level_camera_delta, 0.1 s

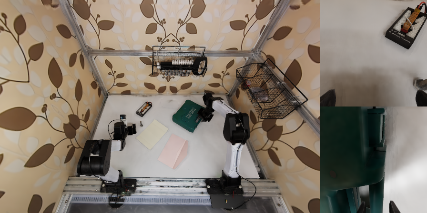R 309 852 563, -14 98 10, 78 17 -60, 28. L -233 831 502, 5 54 84, 100 -9 0, 94. Camera 893, 0 77 63, 100 0 0

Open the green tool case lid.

R500500498500500501501
